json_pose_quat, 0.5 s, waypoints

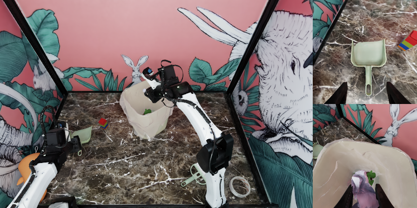R 475 -27 294, 53 56 -63, 72 -70 -1, 33. L 297 355 126, 67 19 -72, 26 -96 0, 60. Camera -104 -57 912, 63 -1 -78, -1 -100 0
{"right": {"position": [0.475, -0.027, 0.294], "rotation": [0.169, -0.833, -0.352, -0.393], "gripper": 0.033}, "left": {"position": [0.297, 0.355, 0.126], "rotation": [0.052, -0.919, -0.123, -0.372], "gripper": 0.060}}

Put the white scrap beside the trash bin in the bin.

{"right": {"position": [0.476, -0.026, 0.299], "rotation": [0.169, -0.831, -0.351, -0.398], "gripper": 0.027}, "left": {"position": [0.298, 0.354, 0.126], "rotation": [0.048, -0.920, -0.122, -0.368], "gripper": 0.061}}
